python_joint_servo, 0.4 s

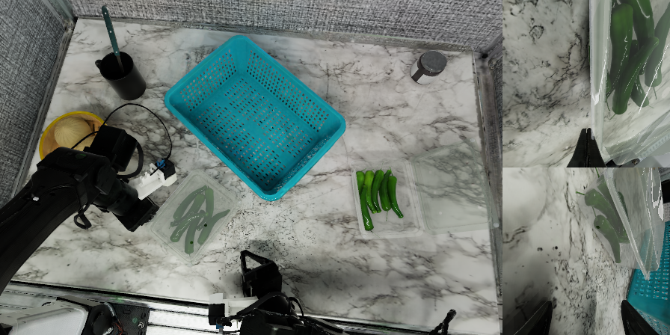R joints 80 88 24 20 30 -41, 138 9 36, 60 53 -60, 67 8 74, 65. L joints -7 91 55 -60 17 28, 222 229 53, -14 -27 -95, -54 -78 30, 0. Camera 148 -3 756, 28 3 -96, 11 -99 0
right.servo_j([1.398, 1.539, 0.426, 0.347, 0.518, -0.722])
right.gripper.move(0.065)
left.servo_j([-0.129, 1.586, 0.952, -1.054, 0.290, 0.489])
left.gripper.move(0.000)

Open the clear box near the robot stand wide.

right.servo_j([1.393, 1.537, 0.426, 0.325, 0.503, -0.728])
right.gripper.move(0.066)
left.servo_j([-0.089, 1.620, 1.004, -1.030, 0.301, 0.417])
